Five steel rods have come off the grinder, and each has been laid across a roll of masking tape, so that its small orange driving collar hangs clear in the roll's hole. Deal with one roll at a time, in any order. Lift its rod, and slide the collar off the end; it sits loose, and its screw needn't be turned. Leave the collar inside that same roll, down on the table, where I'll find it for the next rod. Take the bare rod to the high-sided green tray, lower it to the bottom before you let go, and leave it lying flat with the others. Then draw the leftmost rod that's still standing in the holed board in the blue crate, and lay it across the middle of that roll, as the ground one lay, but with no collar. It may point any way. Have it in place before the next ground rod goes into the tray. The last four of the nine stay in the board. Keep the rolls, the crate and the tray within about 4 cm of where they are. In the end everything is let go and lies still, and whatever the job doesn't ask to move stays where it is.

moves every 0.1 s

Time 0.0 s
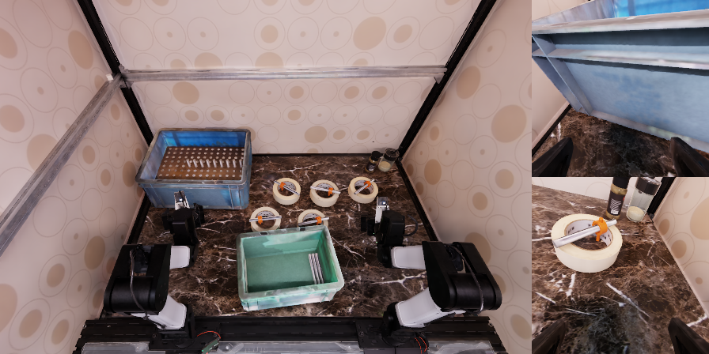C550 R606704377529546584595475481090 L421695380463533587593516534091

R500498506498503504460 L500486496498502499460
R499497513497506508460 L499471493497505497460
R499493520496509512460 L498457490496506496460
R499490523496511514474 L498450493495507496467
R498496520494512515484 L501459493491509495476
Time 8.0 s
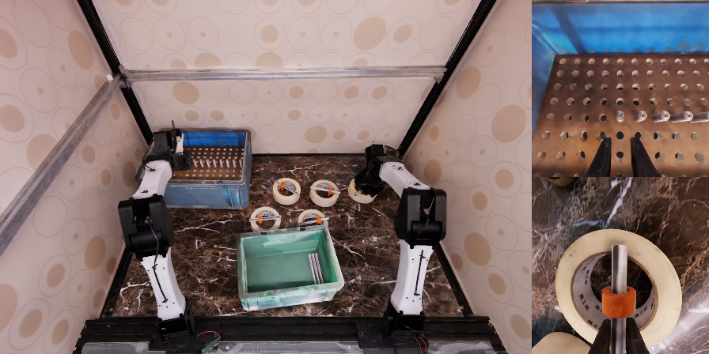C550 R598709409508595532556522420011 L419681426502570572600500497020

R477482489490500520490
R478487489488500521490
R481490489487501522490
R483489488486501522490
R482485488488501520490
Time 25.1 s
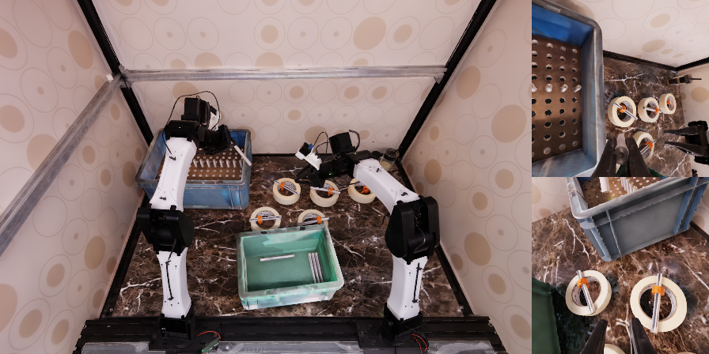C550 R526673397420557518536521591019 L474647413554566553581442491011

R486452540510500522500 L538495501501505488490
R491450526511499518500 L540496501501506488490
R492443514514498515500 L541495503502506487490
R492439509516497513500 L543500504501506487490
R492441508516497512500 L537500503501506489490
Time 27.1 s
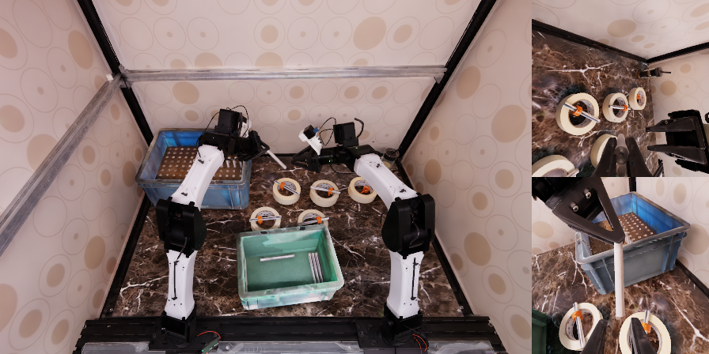C550 R523660405411539523532519593019 L501654414571555545565425489011

R500507501 L509502501501504497490
R500507502 L508503501501504497490
R500506502 L506501501501503498490
R500506502 L503501501
R500505501
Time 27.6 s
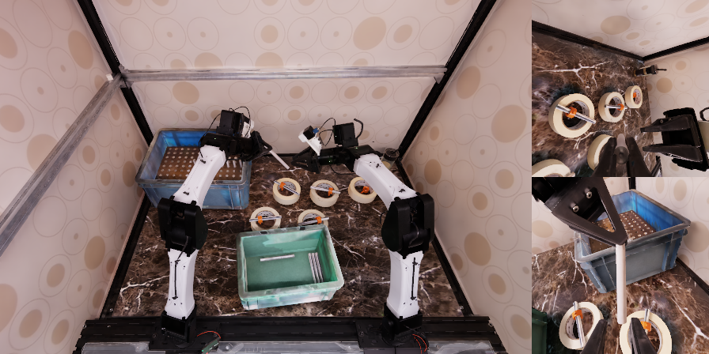C550 R523661405411539523532519593019 L503654414574553543563423487011

R500503501
hold
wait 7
R490501504501499500507
R482502507501499500507
R477502510
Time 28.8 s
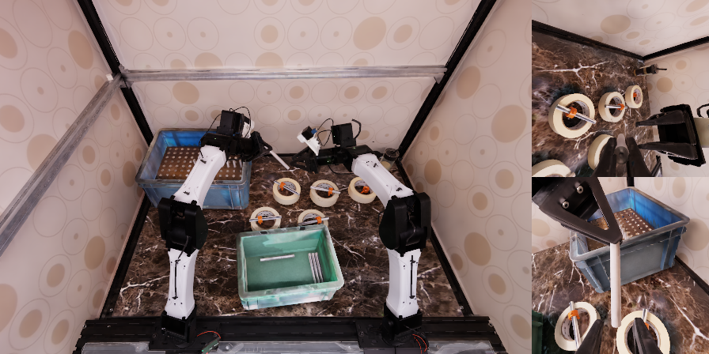C550 R522663407411540523532519593026 L503655414574553542562423486011

R480498506
R481495504
R485494504
R486494505503500502500
R486496504
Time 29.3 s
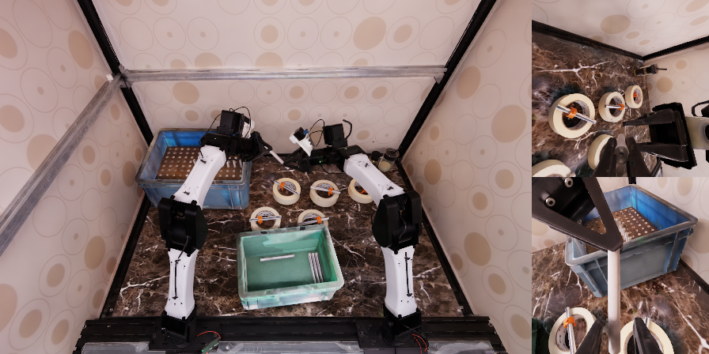C550 R516665409411541522532519593026 L503655414574553542563423486011

R486496504
R486495504
R486493504
R487493503
R489492502
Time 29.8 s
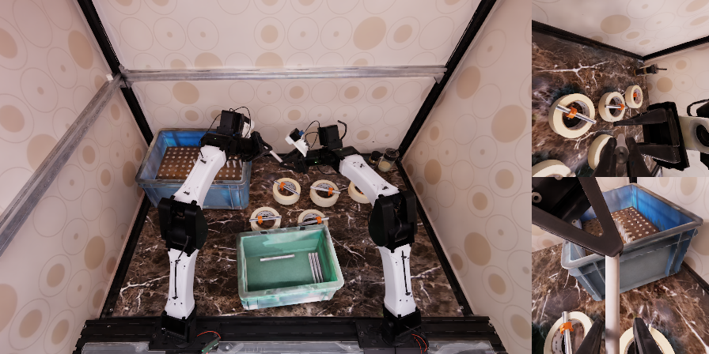C550 R513667410411541522531519593026 L503655414574553542563423486011

R492492502
R494492502
R494491502
R495491501
R495492501
R495493500
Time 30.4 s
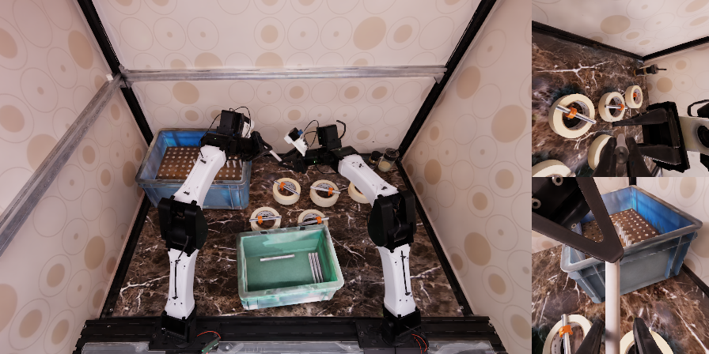C550 R512666410411540522531518593026 L503655414574553542563423486011

R496495500
R498496500
R500498500
hold
hold
hold
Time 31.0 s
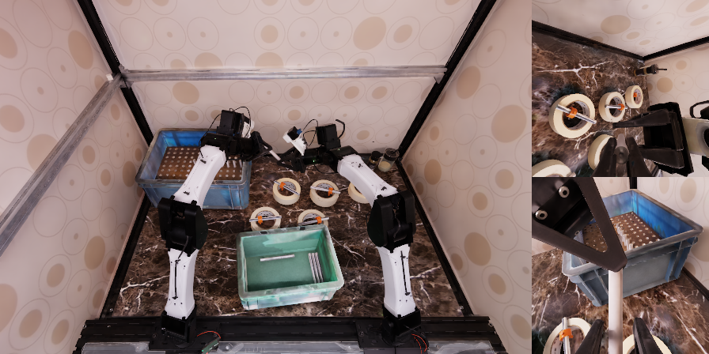C550 R511665410411539522531518593026 L503655414574553542563423486011

R501500499500501500474
R500500498500501500474
R501500498499501499490
R502501499499501499490
R502501499499501499490
R502501499
R502501499
R502501499
R502501499
R502501499
R501501498
R501500498
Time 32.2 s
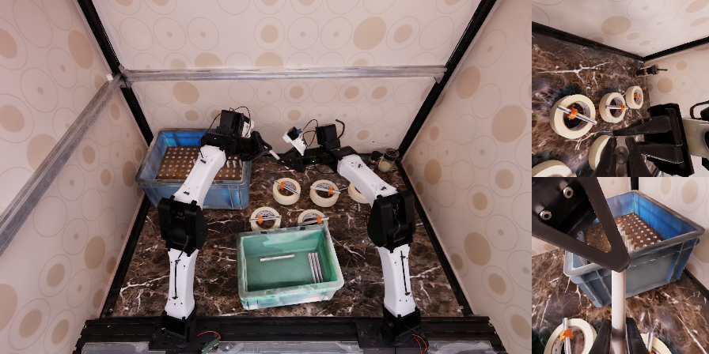C550 R510665410410538522530518594011 L503655415573553543563424486011

hold
hold
hold
hold
hold
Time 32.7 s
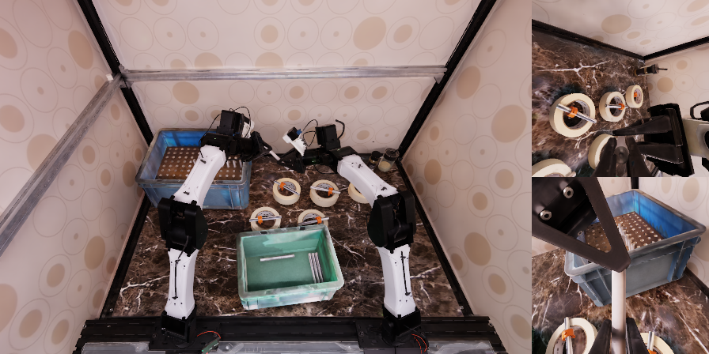C550 R511665409410539522530518593011 L503655414574553542563423487011

L500499500500500500521
L500499500500499500521
L500499501500499500517
R498493499502498502490
R497490499503497503490
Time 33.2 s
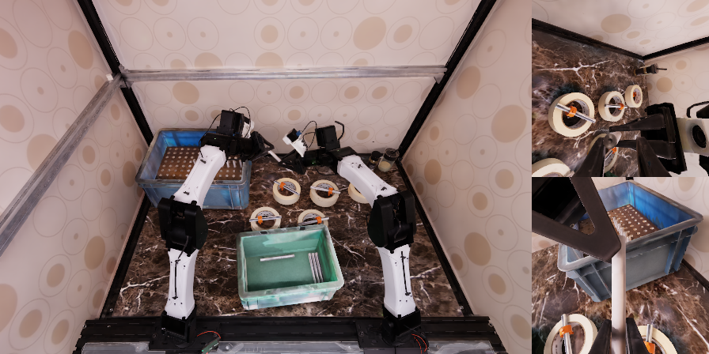C550 R512668410413542524534520592011 L503655414574553542562423487031

R497490499503497503490
R501494497503497503490 L490493495
R505498496503498503490 L480486490
R519505497502500499490 L467492493503498505500
R532507499500503496490 L457499496505497510500
R543508503500506494490 L450507502506496514500
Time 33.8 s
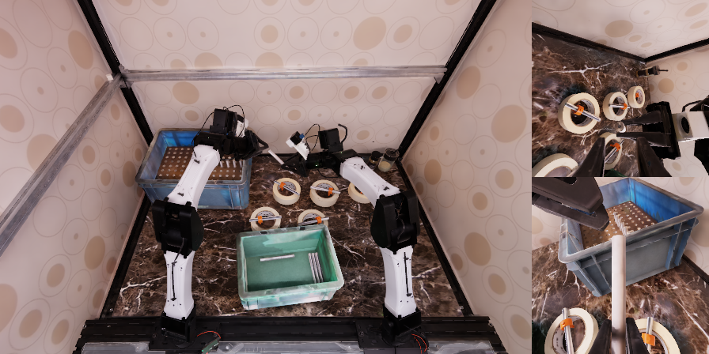C550 R516670409413543523535520592011 L496652414571554545565425486031

R548510503499507492490 L448516505506495517500
R547512501498507491490 L449523506504495519500
R544514500498506490490 L448525505504495519500
R530511497498504492490 L461516502503496515500
R531513497498504491490 L460517501503496515500
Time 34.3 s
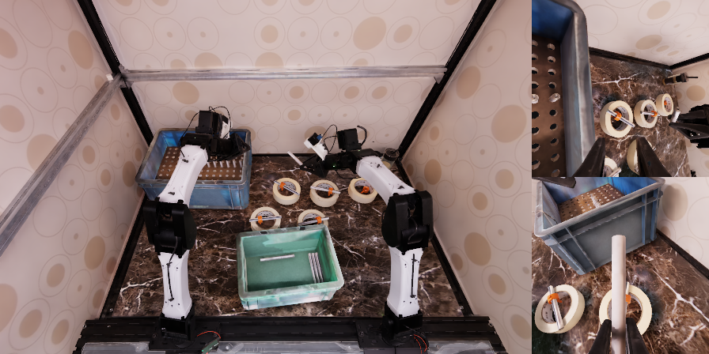C550 R533674411419551530545520587011 L480659418559562553577438486031

R534514497498504491490 L458515502504496516500
R542515497497506490490 L451516504505495518500
R534511497498505492490 L460511503504496514500
R535512497497505492490 L459510504505496515500
R535513496497504491490 L458509505506496516500
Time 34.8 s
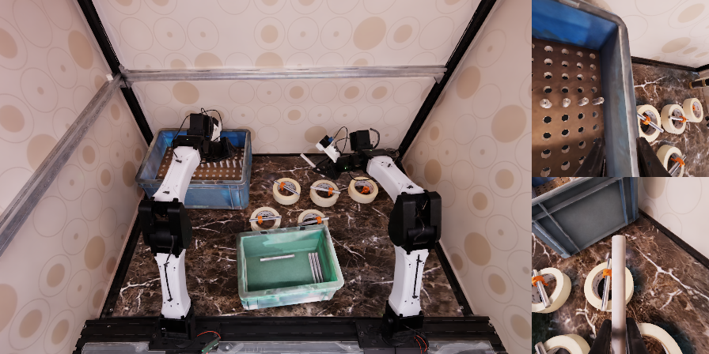C550 R546679411426559534553519583011 L468664420546568557586451488031

R540515496497505490490 L452512507506495518500
R531512495497504492490 L459508505505496515500
R535513496497505492490 L458508505505496515500
R536513495497504491490 L456510506506496516500
R541515495496505490490 L451514506505495518500
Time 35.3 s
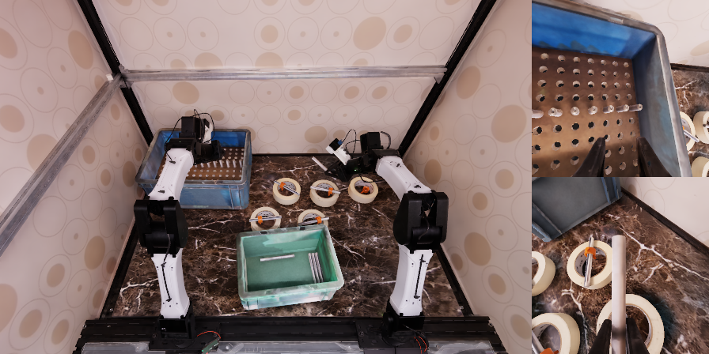C550 R557683412433565536559517579011 L456668423534570562593464489031

R532511495497504492490 L459509504504496515500
R534513495496504492490 L458507504505496515500
R535514494496504492490 L457511505505496516500
R541517494495505491490 L451516504505495518500
R532515495496504492490 L460510502504496514500
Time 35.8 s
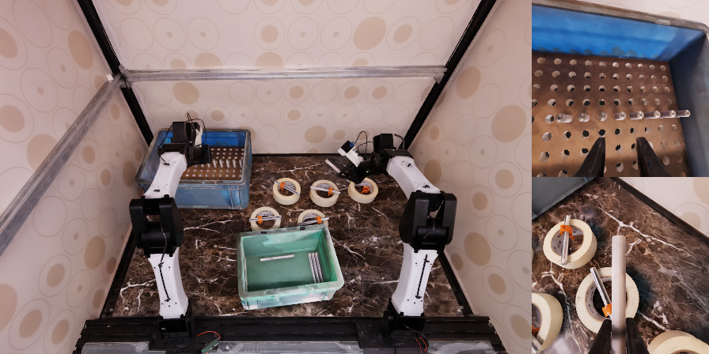C550 R573687412443572539567513573011 L441675426518572567598482493031

R534517495495504492490 L459511501505496514500
R535519495495504491490 L459512501505496515500
R541522495494505490490 L454518499505495517500
R531520495494504492490 L462511499504496513500
R535523496494505492490 L474501499504497510500
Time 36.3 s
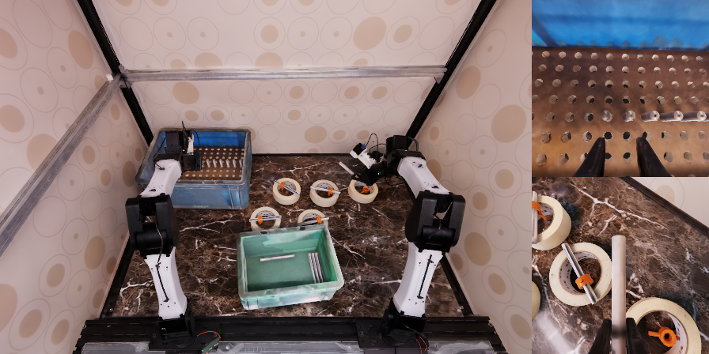C550 R585689411452577542573509568011 L429683426507572569600494497031

R534525497493505491490 L485492500504498507500
R535527497493505491490 L491493499503499505500
R533527497492505492490 L493495496501499504500
R529528497492505492490 L493497495501499503500
R523526498492504493490 L494497495
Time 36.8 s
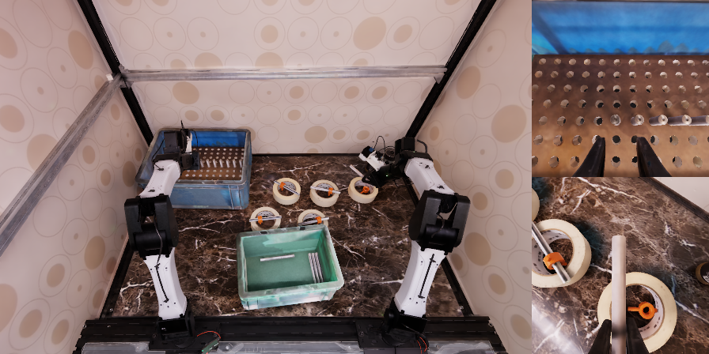C550 R597694411463583542579504561011 L427682427503570572600499497031

R518525498493503493490 L495497497
R516523498493503494490 L496498499
R515522498493503495490 L496500500
R514521498494503495490 L498502499
R514521498494503495490 L499502499
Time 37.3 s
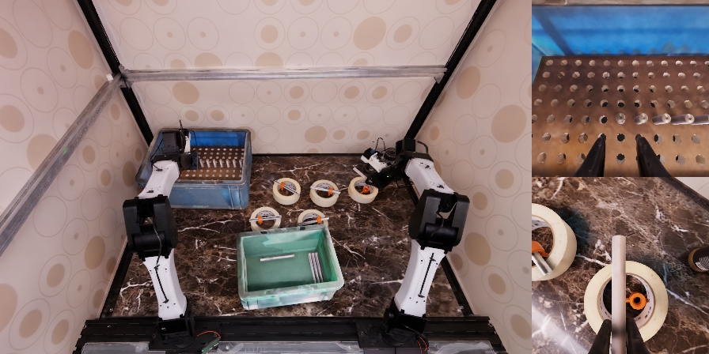C550 R602697411470586541581501558011 L425681426501569572600500498031

R514521498494503496490 L500502500
R513521498494503496490
R511520498494502497490
R508518498495501498490
R506516499495501499490
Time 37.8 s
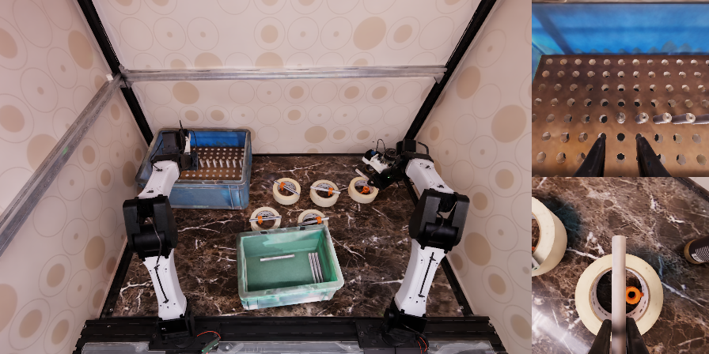C550 R604698411473588540582499557011 L425681426501569572600500498031

R505515499495501499490
R505515499495501499490
R505515498495501499490
R504514497496500500490
R502509496497500500490
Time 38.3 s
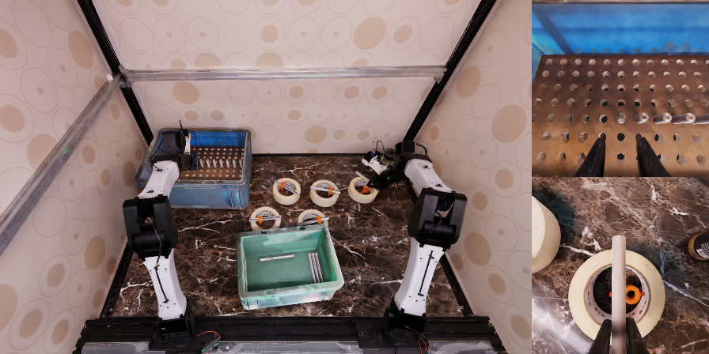C550 R605701411474589538583500556011 L425681426501569572600500498031

R501503498
hold
hold
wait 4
R498506502500500500507 L500500500500500500495
R496512503 L500500500500500500495
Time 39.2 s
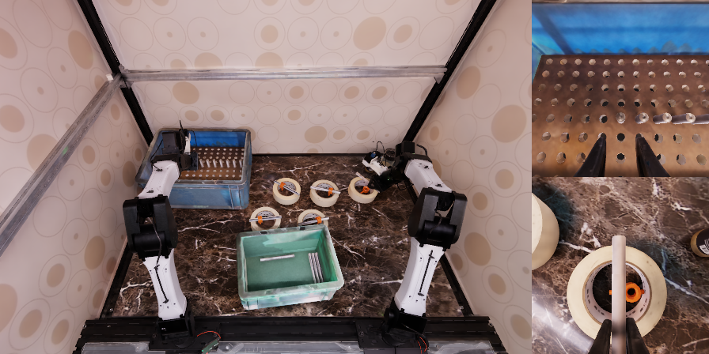C550 R605702410474589537583501556011 L425681426501569572600500498028

R496517504 L500500500500500500494
R497517503 L500500500500500500495
R497519500
R497519498
R497519498
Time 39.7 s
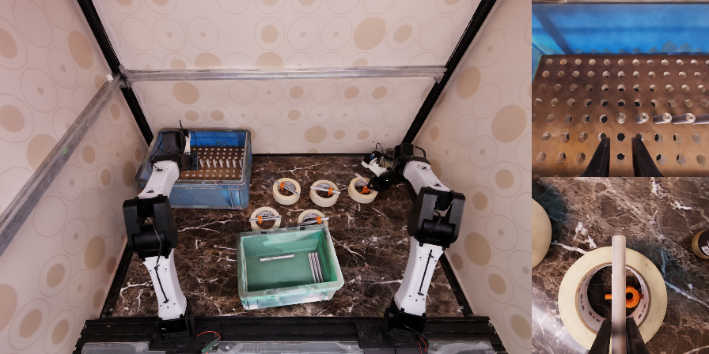C550 R606705411474589538583500556011 L425681426501569572600500498022

R497519499
R497520499
R497520499
R496517498
R497513498
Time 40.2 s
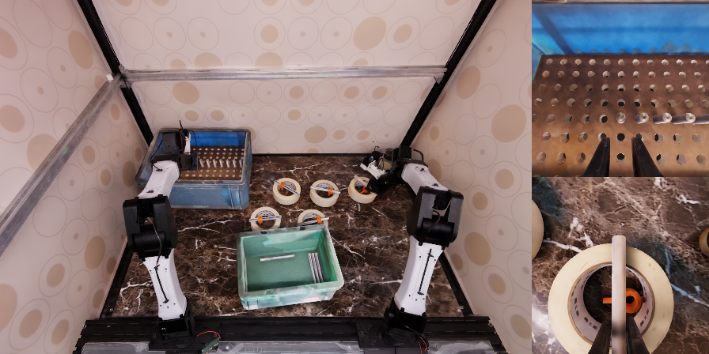C550 R606709411474589538583500556011 L425681426501569572600500498022

R496511498
R496510498
R496510497
R496510497
R497509497
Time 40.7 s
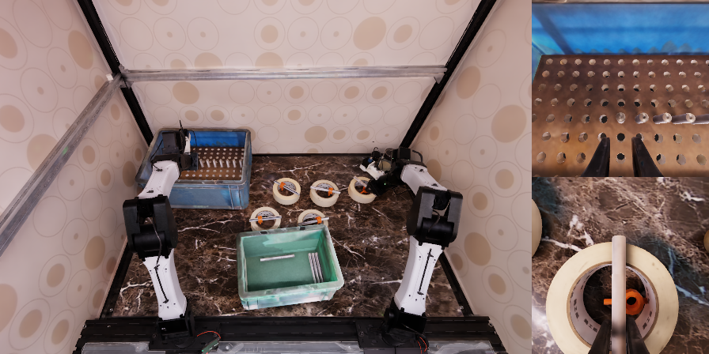C550 R605710411474589537583500556011 L425681426501569572600500498022

R498505499
R499504499
R499504498
R499504498
R499504498
R499504498
R499504498
R499503498
R499503498
R499503498
R499503498
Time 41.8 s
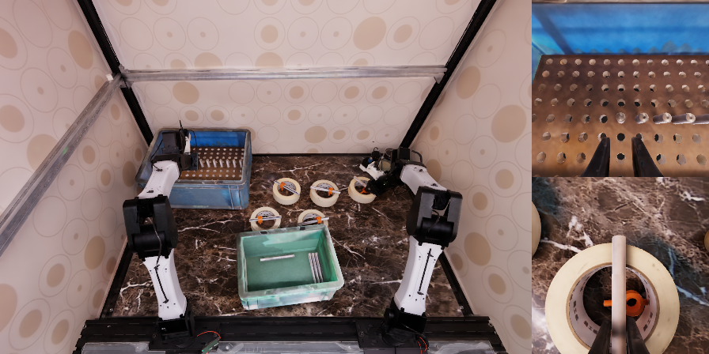C550 R605710411474589538583500556011 L425681426501569572600500498022

R499504498499500500515
R499503498499500500515
R499502499499500500510
R502497501
R503496500
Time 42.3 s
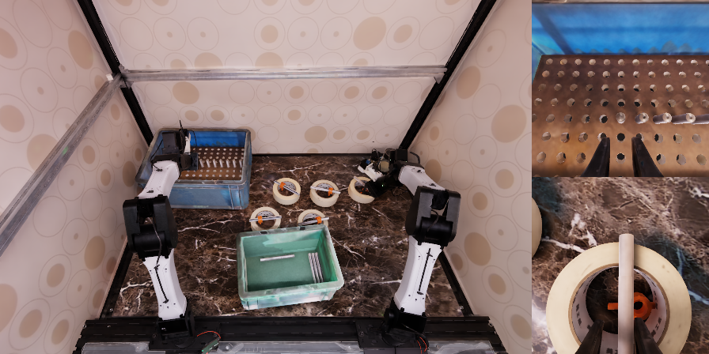C550 R604712411474589537583501556025 L425681426501569572600500498022

R503496500
R503491500
R503484500
R502473500
R502462501
R487456498503492497500
R472453493504484495500
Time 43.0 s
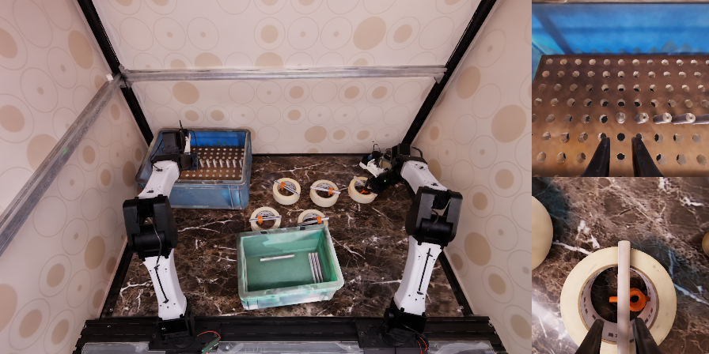C550 R604707411474590535583502556026 L425681426501569572600500498022

R460459488504481494500
R452459487506480494500
R453459489508482495500
R470467491507487496500
R473474489505489496500
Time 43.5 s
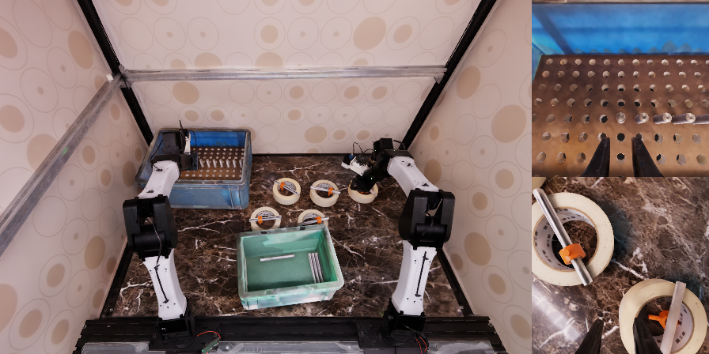C550 R587699407471591530569498573026 L425681426501569572600500498022

R470480488504489496500
R463481485504488496500
R468478488505489497500
R467476489506489497500
R467476489506489497500
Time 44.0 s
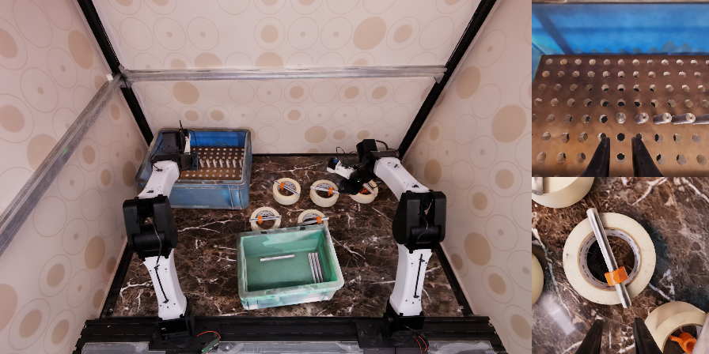C550 R573698403471592525558496581026 L425681426501569572600500498022

R463478487506488497500
R470479489505490498500
R468479488505490498500
R468479488506490498500
R463478486506489497500
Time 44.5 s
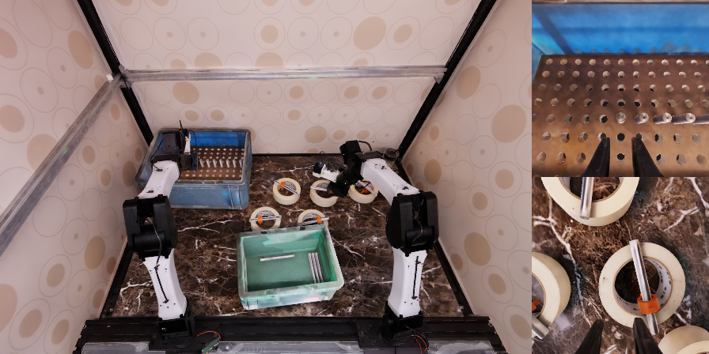C550 R561698399471593523548494587026 L425681426501569572600500498022

R471478488506490498500
R469478488506490498500
R469479487506490498500
R464479486506489498500
R471478489506491499500
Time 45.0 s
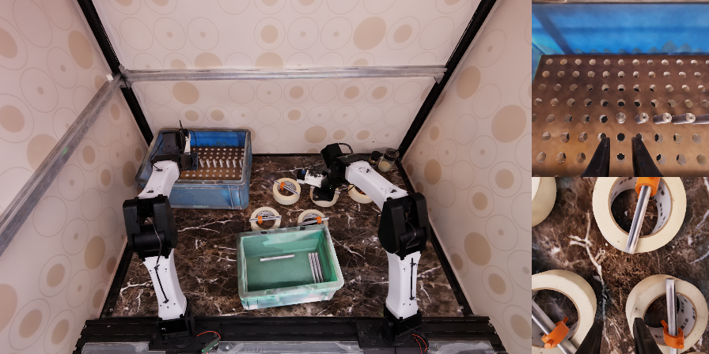C550 R545698393472594519535492593026 L425681426501569572600500498022

R469478488506490500500
R469478489507490499500
R463478488507489499500
R470477492507491500500
R468478491507490500500
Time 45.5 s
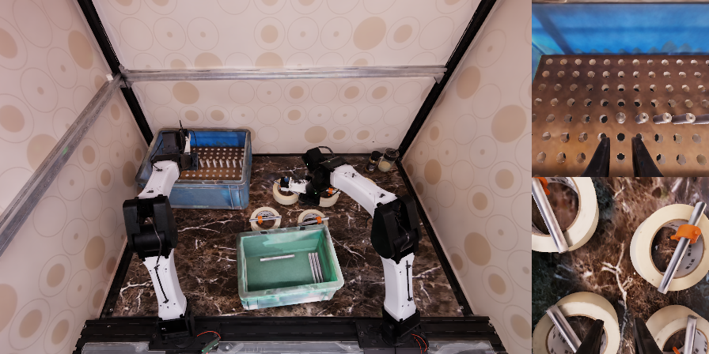C550 R532697387471594517523489597026 L425681426501569572600500498022

R468483491507490500500
R463485489507489499500
R469487491506491499500
R467490490506490499500
R469496489505490498500
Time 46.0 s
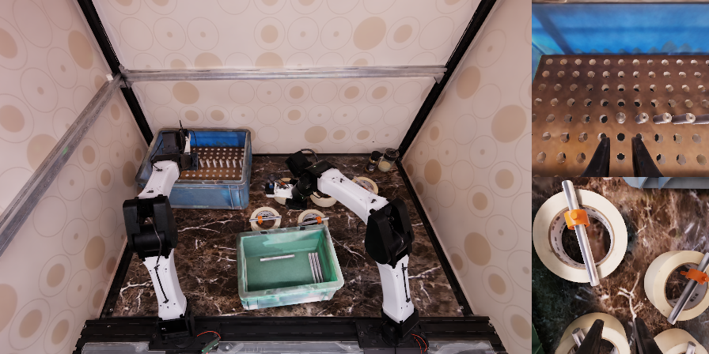C550 R519695382471594518511484598026 L425681426501569572600500498022

R467500488505489498500
R471499491505490499500
R475499492506491499500
R481499497507492500500
R483500499508492500500
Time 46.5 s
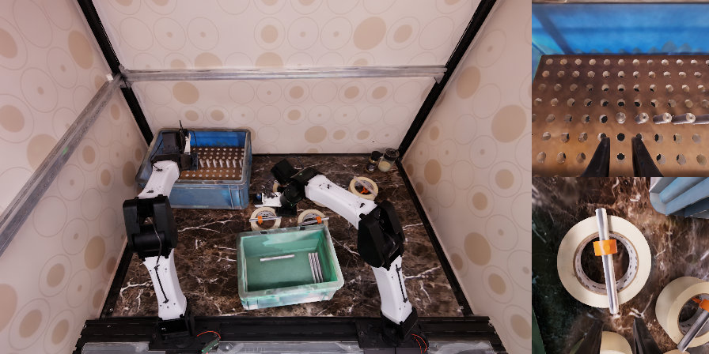C550 R510697377472594518500482598026 L425681426501569572600500498022

R485502498507493500500
R487505496505493499500
R490505497504494499500
R491504498504495500500
R492504498504495500500
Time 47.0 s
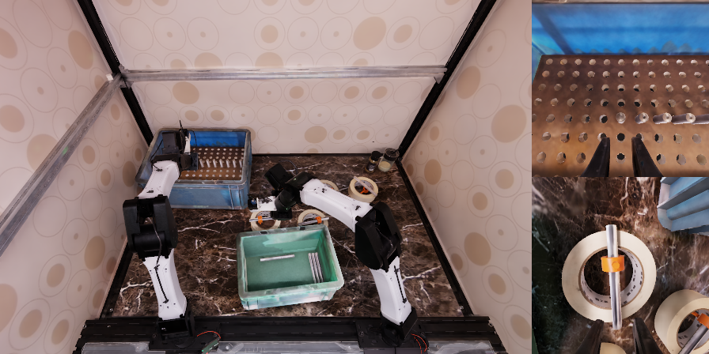C550 R506699375472594520495478597026 L425681426501569572600500498022

R491504497504495499500
R491503497504495500500
R492501499503496500500
R496501500502497500500
R497499502502498500500
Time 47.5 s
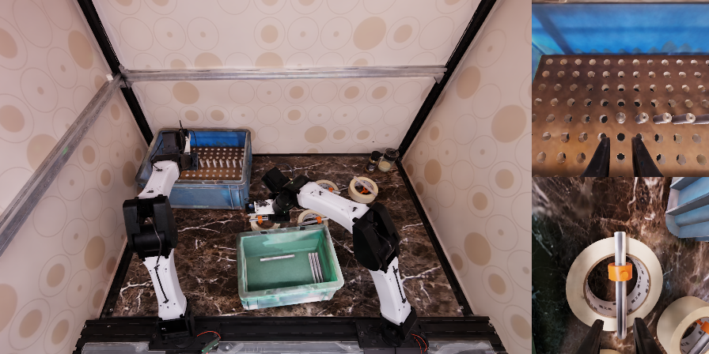C550 R504701374473594520492477597026 L425681426501569572600500498022

R497498502503498501500
R497497502503498501500
R497497501502498501500
R498497500
R498497500
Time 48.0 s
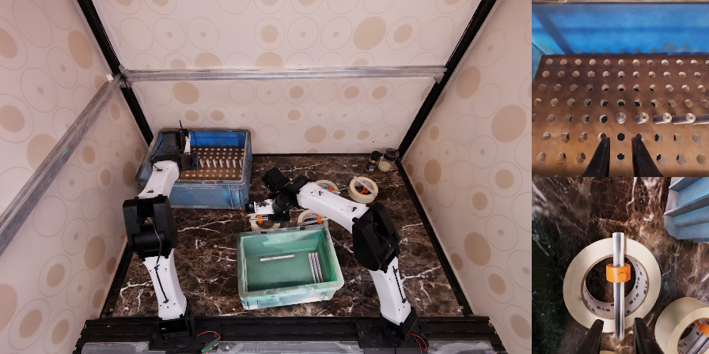C550 R504701374472594521491476597026 L425681426501569572600500498022

R499498500
R499498500
R500498500
R500498499
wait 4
R500498500
R498506502
R496512504501499500500
R495517505
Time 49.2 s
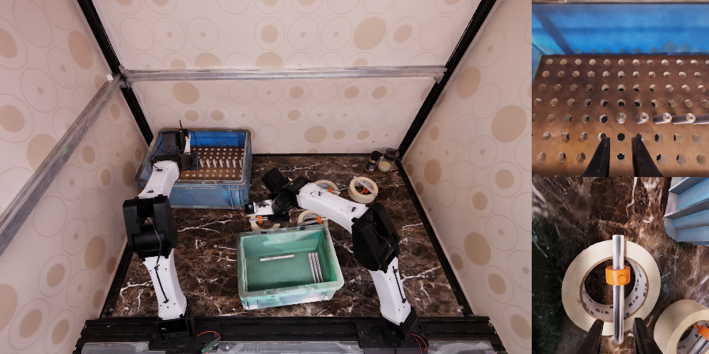C550 R503702374471593522490474596026 L425681426501569572600500498022

R495516504
R496519504
R497521503
R498523503
R499523503
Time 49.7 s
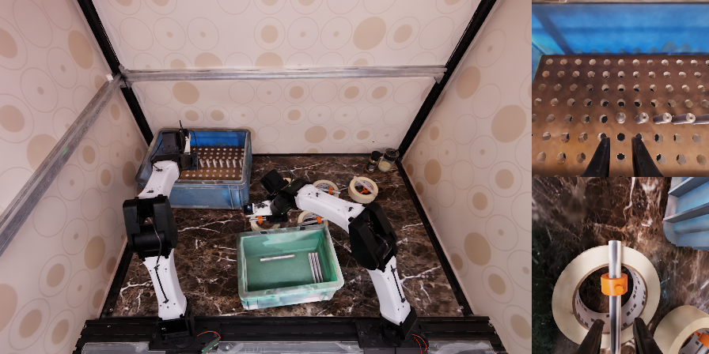C550 R502704376470593523490473596026 L425681426501569572600500498022

R499522503
R499521503
R499519503
R499517502
R500515502
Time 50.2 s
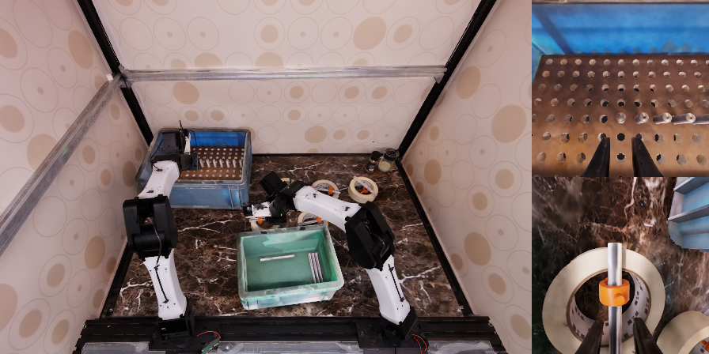C550 R501707376470593523490473596026 L425681426501569572600500498022

R500513501
R501513501
R501513501
R501513501
R501511500
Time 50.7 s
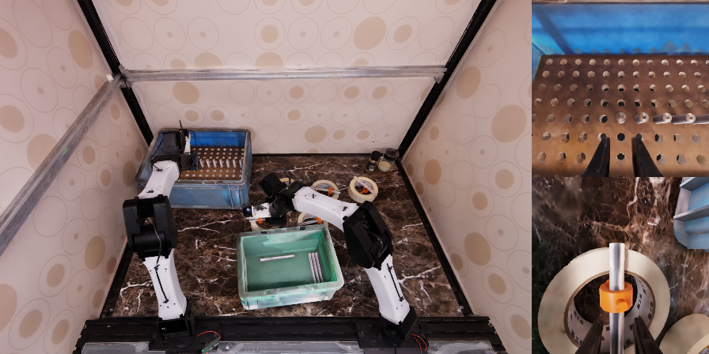C550 R501710376471593522489474596026 L425681426501569572600500498022

R501506501
hold
hold
R500498501
R500498501
R500498501
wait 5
R500498501500500501474
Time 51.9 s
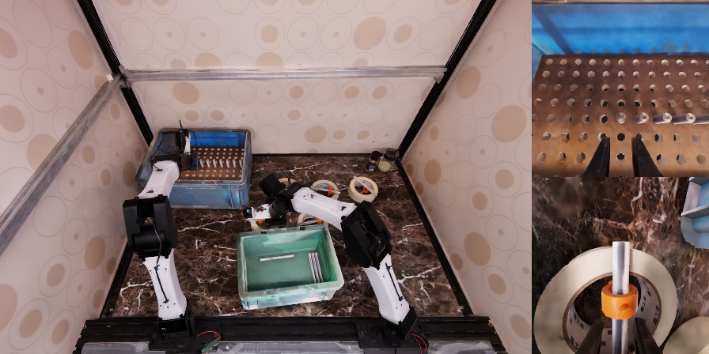C550 R501711376472594521489475596018 L425681426501569572600500498022

R500499501500500501474
R500499500500500501490
R499499499500500501489
R499499499500500501489
R502491498499500499490
R504483497499500497490
R509478498500500493490
R514475501501501490490
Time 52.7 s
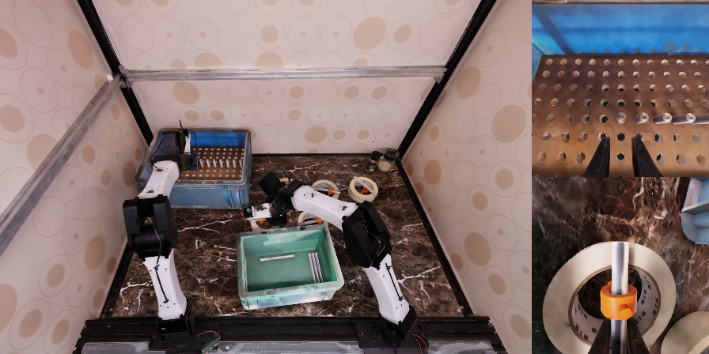C550 R503709376475595520488476596011 L425681426501569572600500498022

R521479503503501485490
R528486502503500480490
R529494501502500476490
R528500499502499474490
R524501498502499473490
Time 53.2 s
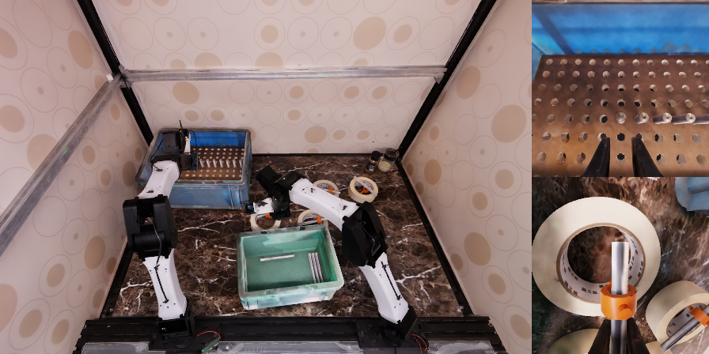C550 R509703379493597525485474596011 L425681426501569572600500498022

R524499496502499472490
R524494498502499475490
R526491499502500478490
R524489498501500484490
R519488498501500489490
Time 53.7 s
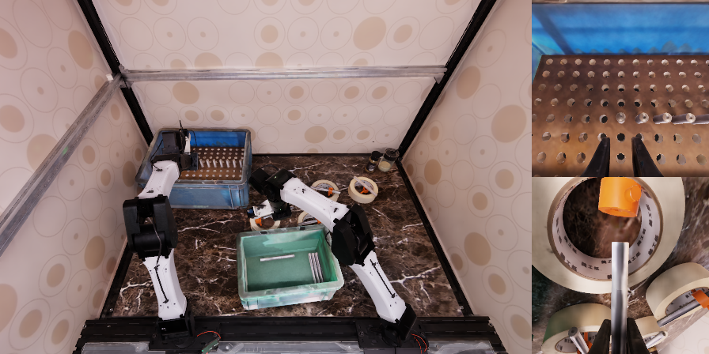C550 R514702379515595527478477595011 L425681426501569572600500498022

R514482498500499495490
R513474499500499499490
R512456491498501506490
R513440481497502512490
R513427468496503515490
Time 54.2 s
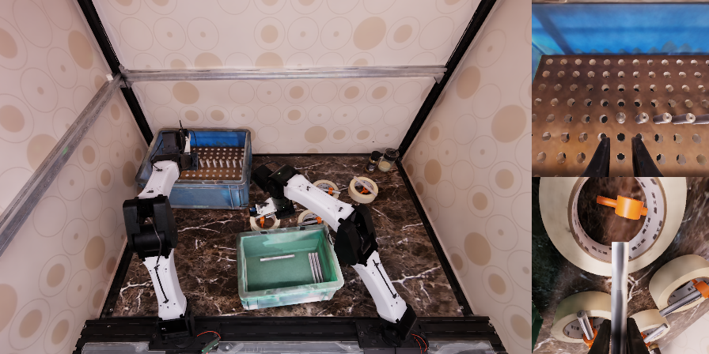C550 R517694376513596524479479595011 L425681426501569572600500498022

R513422458496503517490
R512433446493504516490
R513449440490504514490
R510469439488504510490
R505482440488503508490
